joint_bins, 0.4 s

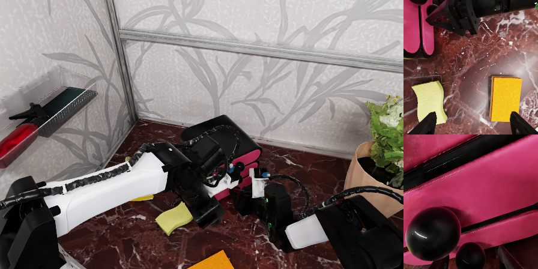R joints 36 132 62 50 -10 19, 438 53 37, 65 69 -33, 59 -72 -35, 52. L joints -33 83 68 -55 4 10, 264 116 160, 25 -25 -94, -70 -72 0, 76. Camera -110 29 760, 72 20 -66, 27 -96 0

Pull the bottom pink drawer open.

128 128 128 128 128 128 143 128 128 128 128 128 128 208
